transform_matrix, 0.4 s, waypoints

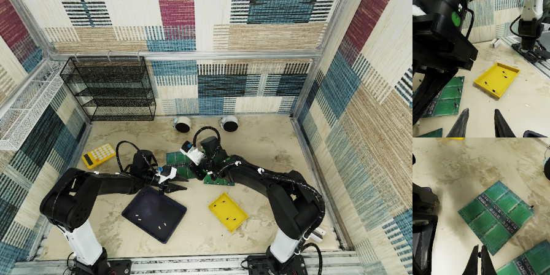R 348 -6 123, 40 63 -67, 83 -55 -2, 4. L 272 19 114, -14 -97 -18, -98 16 -10, 30. Camera -127 -61 884, 63 -1 -77, -3 -100 -1
right matrix: 0.384 0.833 0.399 0.348 0.547 -0.553 0.628 -0.006 0.744 -0.022 -0.668 0.123; gripper: 0.004
left matrix: -0.126 -0.982 -0.143 0.272 -0.167 0.163 -0.972 0.019 0.978 -0.099 -0.184 0.114; gripper: 0.030

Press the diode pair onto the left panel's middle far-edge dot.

right matrix: 0.441 0.730 0.522 0.412 0.463 -0.683 0.564 0.007 0.769 -0.008 -0.640 0.115; gripper: 0.000
left matrix: -0.232 -0.954 -0.192 0.249 -0.316 0.261 -0.912 0.036 0.920 -0.151 -0.362 0.111
